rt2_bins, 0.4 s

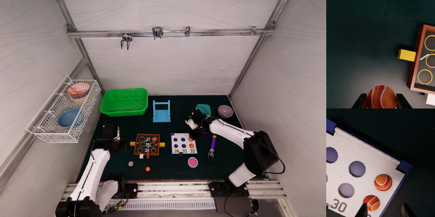R 300 -143 90, 24 13 -96, 48 -88 0, 41. L 220 320 128, 43 6 -90, 16 -99 1, 33. Camera -129 57 874, 65 0 -76, -1 -100 -1

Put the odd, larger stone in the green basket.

0 128 128 128 128 128 128 143 171 106 149 131 118 118 176
